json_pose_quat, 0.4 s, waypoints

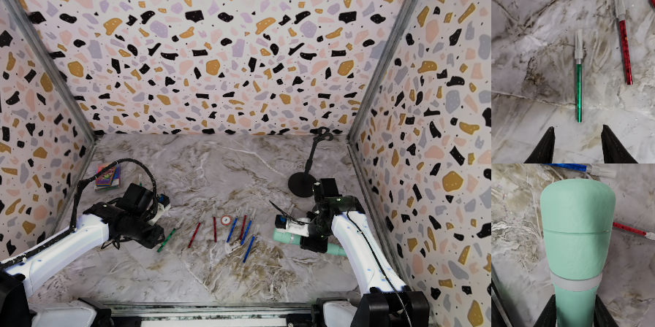R 206 -266 113, 12 20 -97, 96 -25 7, 32. L 243 189 83, 27 -16 -95, -50 -86 0, 45. Camera -136 -75 877, 64 -2 -76, -2 -100 1
{"right": {"position": [0.206, -0.266, 0.113], "rotation": [0.041, -0.785, -0.609, -0.109], "gripper": 0.032}, "left": {"position": [0.243, 0.189, 0.083], "rotation": [0.044, 0.953, -0.257, 0.155], "gripper": 0.045}}

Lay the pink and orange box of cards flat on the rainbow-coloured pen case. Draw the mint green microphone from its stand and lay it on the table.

{"right": {"position": [0.182, -0.273, 0.065], "rotation": [0.044, -0.794, -0.604, -0.059], "gripper": 0.029}, "left": {"position": [0.244, 0.192, 0.082], "rotation": [0.042, 0.957, -0.241, 0.155], "gripper": 0.044}}
